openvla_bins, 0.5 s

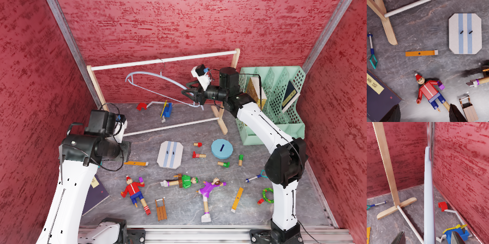R 15 -139 806, -89 -20 40, 41 -72 56, 43. L -218 102 683, 4 18 98, 99 12 -7, 50. Camera 890, 2 -63 -77

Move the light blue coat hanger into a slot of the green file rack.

128 129 128 128 128 128 119 128 128 128 128 128 128 140
